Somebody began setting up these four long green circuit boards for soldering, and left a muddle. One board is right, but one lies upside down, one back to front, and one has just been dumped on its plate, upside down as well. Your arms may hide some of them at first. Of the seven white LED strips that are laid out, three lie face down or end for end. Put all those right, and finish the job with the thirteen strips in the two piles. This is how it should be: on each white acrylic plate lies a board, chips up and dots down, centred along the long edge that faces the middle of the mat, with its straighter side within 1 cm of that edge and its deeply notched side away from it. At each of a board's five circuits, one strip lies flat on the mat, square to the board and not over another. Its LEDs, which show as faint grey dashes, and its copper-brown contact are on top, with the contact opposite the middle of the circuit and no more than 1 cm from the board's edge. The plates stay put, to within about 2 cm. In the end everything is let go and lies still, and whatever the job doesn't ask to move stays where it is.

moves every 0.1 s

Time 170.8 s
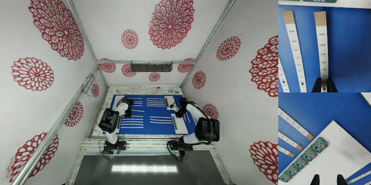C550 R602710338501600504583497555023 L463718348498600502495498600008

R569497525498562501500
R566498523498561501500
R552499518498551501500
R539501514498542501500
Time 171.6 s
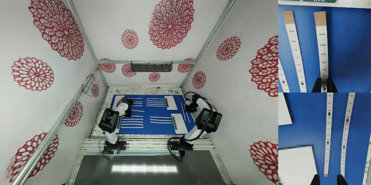C550 R625708349502600503599499483023 L463718348498600502495498600008

R500504500498504500500
R501504501498503500500
R501504501
R501504501
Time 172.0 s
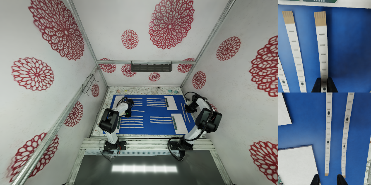C550 R625708348501600502598499481023 L463718348498600502495498600008

R501504501
R501503500
hold
hold
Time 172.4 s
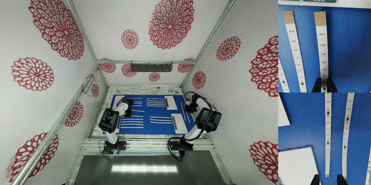C550 R625709349501600501598499479023 L463718348498600502495498600008

hold
R501506501 L499500499500500500515
R501512501 L499500499500500500515
R502525503 L500500499500500500511
